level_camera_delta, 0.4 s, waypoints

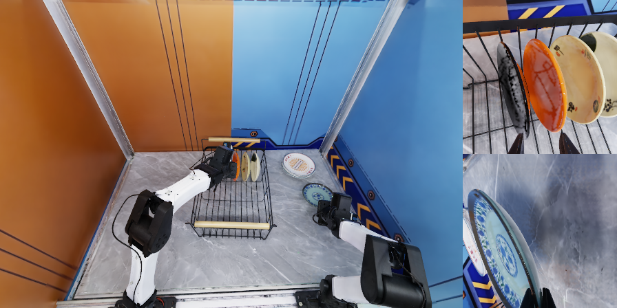R 409 788 447, 12 71 70, -12 71 -70, 5. L 1 683 592, 26 64 72, 96 -12 -25, 30. Camera 852, 1 71 70, 100 -1 0

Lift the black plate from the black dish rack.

R502494505506499500495 L489510499497496505501
